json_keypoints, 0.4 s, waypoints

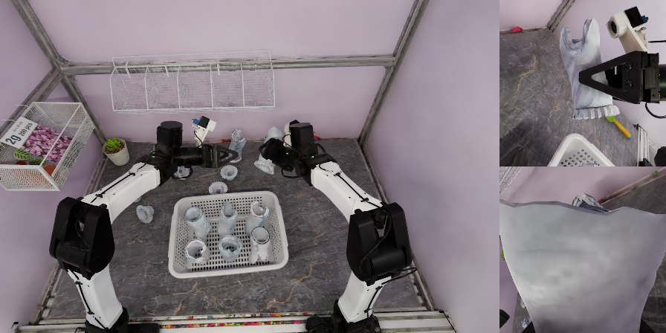R 481 -124 227, 67 50 -54, 1 -74 -67, 55. L 443 4 265, 25 -94 -25, -66 -35 66, 88. Camera -116 -50 876, 64 -1 -77, -3 -100 -1
{"right": {"points": [400.2, -184.4, 291.9, 480.7, -96.3, 252.4, 481.5, -151.9, 201.6]}, "left": {"points": [412.5, 116.0, 295.3, 407.0, -15.5, 301.5, 478.4, 22.9, 229.4]}}

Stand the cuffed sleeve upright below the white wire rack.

{"right": {"points": [386.5, -192.0, 282.4, 463.1, -105.5, 245.7, 476.5, -131.8, 228.0]}, "left": {"points": [407.4, 108.9, 304.5, 388.1, -20.8, 291.2, 466.9, 19.6, 228.0]}}
